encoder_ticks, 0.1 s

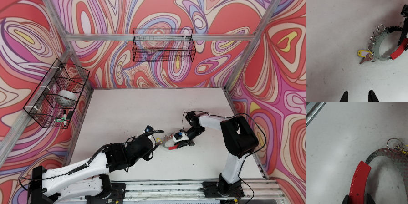R joints 21 109 61 -52 -49 -97, 222 -88 48, -35 67 -65, 91 41 -7, 19. L joints -65 57 46 -39 -27 -23, 183 88 184, 64 -34 -69, -51 -86 -5, 24. Camera -118 59 880, 63 0 -77, -1 -100 0
2288,3286,2742,1455,1487,942,19,1305,2695,2573,1607,1746,1789,24

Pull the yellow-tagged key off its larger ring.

2306,3120,2623,1580,1472,1118,0,1291,2733,2536,1736,1829,1858,23
